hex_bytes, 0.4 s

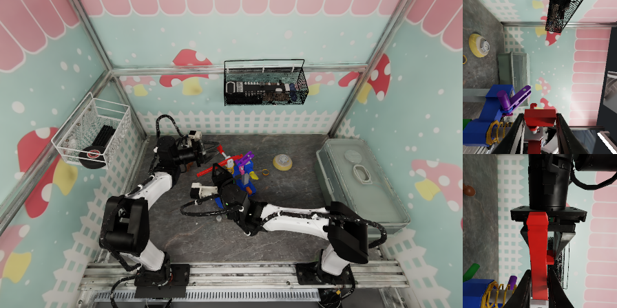R -54 598 416, -36 3 93, -3 -100 1, 17. L -58 589 503, 95 -2 30, -2 -100 0, 33. Camera 883, 0 78 63, 100 0 0

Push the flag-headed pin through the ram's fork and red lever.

7FC7F47FD800819802F5F7EC801802800800800C8F
